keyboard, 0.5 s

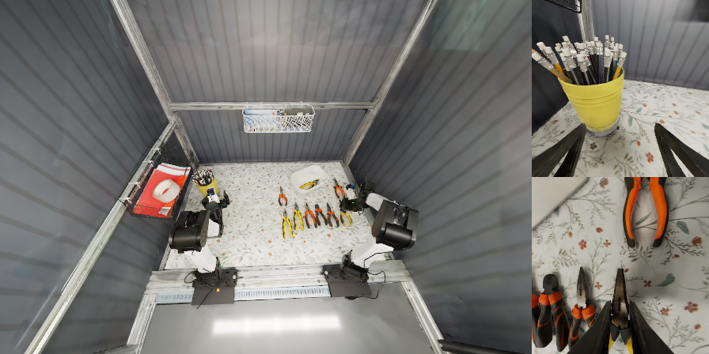R 463 841 471, -17 91 37, 98 18 -1, 22. L -288 766 509, -25 16 96, 96 -4 26, 89. Camera 884, 0 77 64, 100 0 0

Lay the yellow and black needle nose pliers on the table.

R> f5 x22
